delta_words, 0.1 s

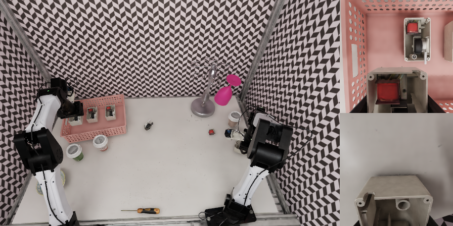R 377 842 487, 2 100 3, 39 -4 92, 56. L -476 735 616, -8 92 38, 98 0 21, 56. Camera 874, 0 76 65, 100 0 0

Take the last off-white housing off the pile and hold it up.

R up 9 away 1 tipaway 0 close 41 L left 6 down 25 near 9 tipaway 0 close 41
